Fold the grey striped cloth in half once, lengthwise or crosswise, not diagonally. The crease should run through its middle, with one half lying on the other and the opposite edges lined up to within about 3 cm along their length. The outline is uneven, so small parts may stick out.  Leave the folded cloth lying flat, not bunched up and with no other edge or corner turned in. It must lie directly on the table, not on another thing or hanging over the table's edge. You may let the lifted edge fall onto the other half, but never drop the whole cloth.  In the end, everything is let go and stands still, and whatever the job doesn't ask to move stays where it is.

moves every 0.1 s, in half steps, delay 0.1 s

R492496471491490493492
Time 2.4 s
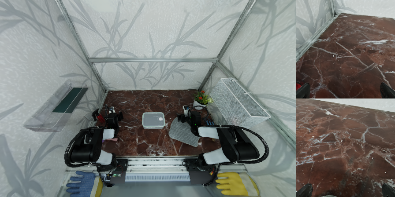C551 R580689357485551585598495521095 L424685355466542584593505536095

R482492442480480484492
R484490446483482485495
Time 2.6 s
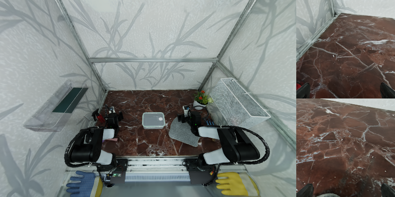C551 R580688354485553583597493523088 L424685355466542584593505536095

R478498431475476482492
R474520418465472478492
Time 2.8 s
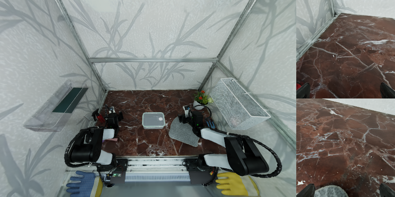C551 R579685349483557580595489528083 L424685355466542584593505536095

R470522404459466474487
R468512403459462474491
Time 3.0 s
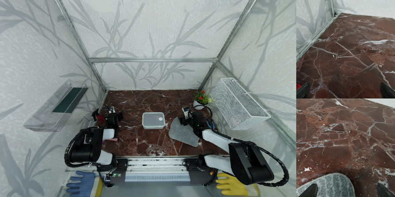C551 R577686344481563575593486534077 L424685355466542584593505536095

R469510407458462472487
R471512406456462473492
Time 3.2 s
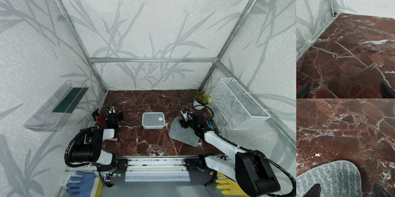C551 R575685338479570568589484544069 L424685355466542584593505536095

R474516402456462473488
R479518403458464472491
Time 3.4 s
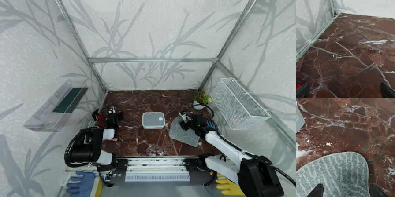C551 R573686332478577559583483553061 L424685355466542584593505536095

R481518404458464472487
R485516409459466470491
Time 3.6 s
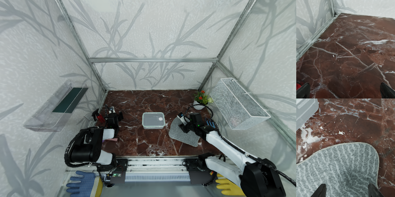C551 R570687326477584549576484563053 L424685355466542584593505536095

R490514413461466469490
R490516415461466469494
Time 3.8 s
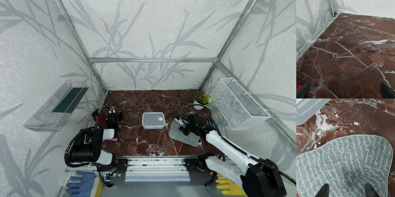C551 R568687320479589540569485571046 L424685355466542584593505536095

R496522417461466469500
R496524419461468469500
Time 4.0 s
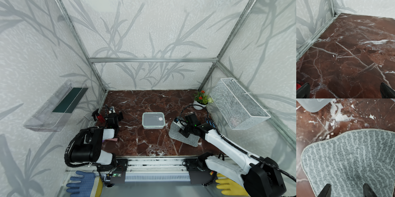C551 R567689314482594529561488578044 L424685355466542584593505536095

R504514442473478477500
R502512449475480478500
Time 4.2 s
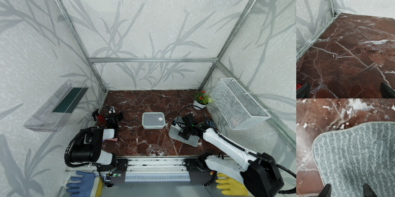C551 R566691309486597520555491583044 L424685355466542584593505536095

R503510455478480479500
R499510457476480480500
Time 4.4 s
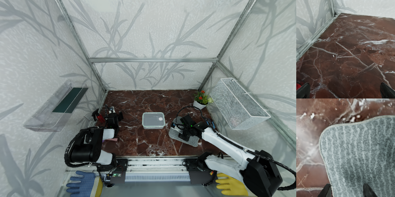C551 R565692306490599514549493587044 L424685355466542584593505536095

R503506466482484484500
R504504472486488487500
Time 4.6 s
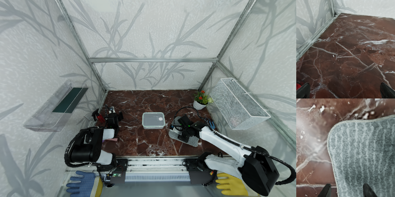C551 R565693304492599510546495589044 L424685355466542584593505536095

R503502475486488488500
R502504473486488487500
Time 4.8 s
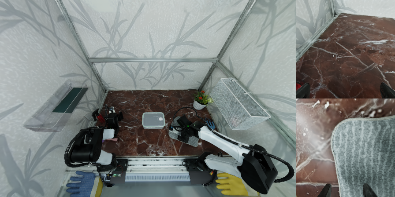C551 R565694303493599508544496590044 L424685355466542584593505536095

R503504475486488487500
R503502475486486488500
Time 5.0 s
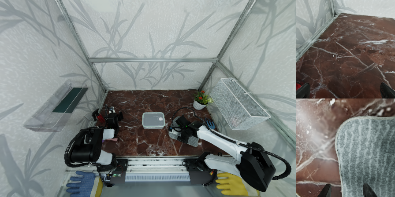C551 R564695302495600505542497591044 L424685355466542584593505536095

R503502475486488488500
R504500479489490489500
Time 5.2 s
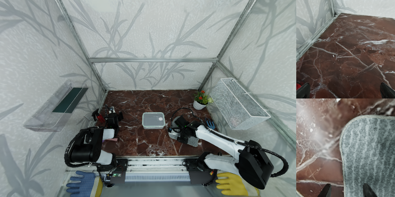C551 R564695301497600503540499592044 L424685355466542584593505536095

R506498482490492491500
R507496486492494492500
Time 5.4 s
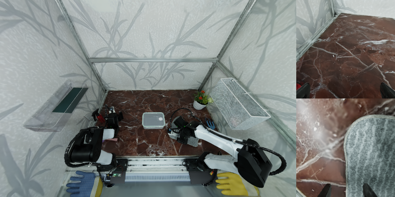C551 R564696300498600501538500592044 L424685355466542584593505536095

R506494489495496493500
R507494491495496493500
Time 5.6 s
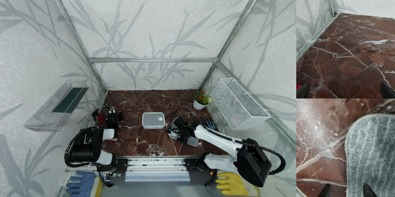C551 R564696300498600501538500593044 L424685355466542584593505536095

R507494491495496493500
R507494491495498493500
R507494491495498493500
R506494489493498494500
R506494489493498494500
R504494490494498496500
R504494490494498496500
R504494490496498495500
R507494491496498495500
R507494491496498495500
R506494489494498496500
R506494489494498496500
R507494491496498495500
R507494491496498495500
R507494491496498495500
R506494489494498496500
R504494490494498496500
R505494491496498495500
R507494491496498495500
R507494491496498495500
R504494490494498496500
R507500491494498496500
R508504492496498495500
R508506494496498495500
R509512496496498495500
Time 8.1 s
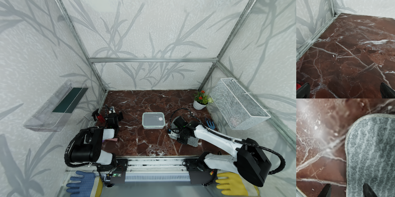C551 R564696300498600501537499593044 L424685355466542584593505536095

R510518494493498494500
R511518491493498494500
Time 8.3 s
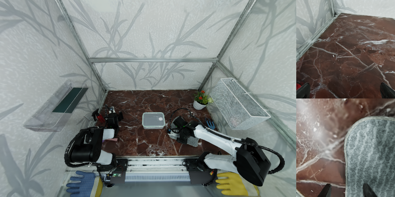C551 R563697301498600502537499593044 L424685355466542584593505536095

R513520490493500494500
R515520489493500494500
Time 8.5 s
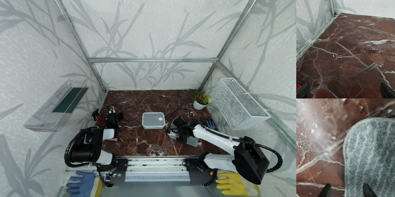C551 R564698301499600501537499593044 L424685355466542584593505536095

R513518490494500496500
R512518488494498496500
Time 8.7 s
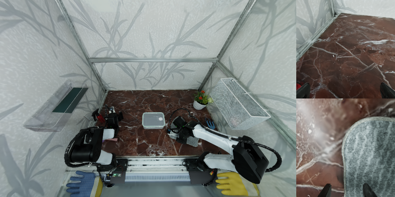C551 R564699301499600501537499593044 L424685355466542584593505536095

R512518486494498496500
R510520487493498494500
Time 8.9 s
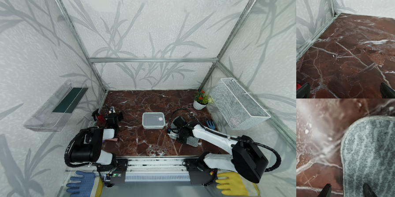C551 R564700301498600502537499593044 L424685355466542584593505536095

R512522486493498494500
R512522486493498494500
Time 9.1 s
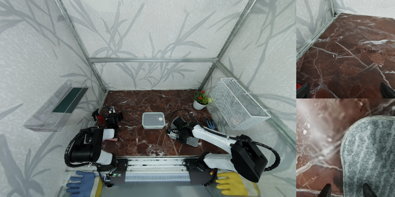C551 R564701301499600501537499593044 L424685355466542584593505536095

R512522486496498495500
R512526486493498494500
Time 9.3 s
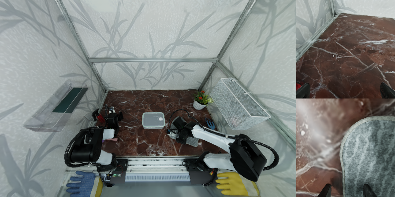C551 R564702301499600501537499593044 L424685355466542584593505536095

R500500500500500500500
R500500500
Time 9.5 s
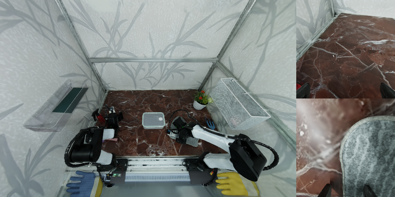C551 R564702301499600502537499593043 L424685355466542584593505536095

hold
hold
R502500499500500500460
